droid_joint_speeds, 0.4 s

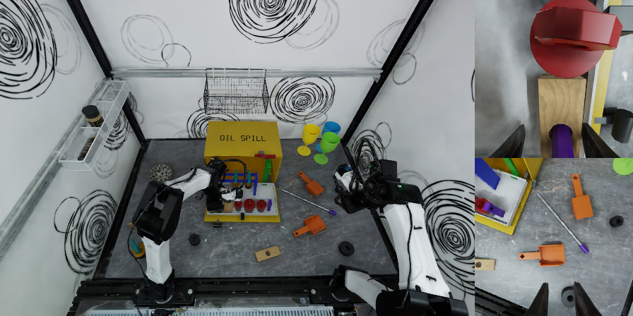R joints -13 64 68 -70 -15 -30, 244 -313 229, 43 17 -89, 36 -93 0, 27. L joints -25 110 74 -48 9 64, 323 125 45, 1 -18 -98, -100 0 -1, 58. Camera -119 63 901, 64 -2 -77, -1 -100 1

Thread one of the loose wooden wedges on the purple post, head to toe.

[0.00, 0.00, 0.00, 0.00, 0.00, 0.00, 0.69, 0.04, -0.15, 0.24, -0.49, 0.00, 0.04, 0.36]
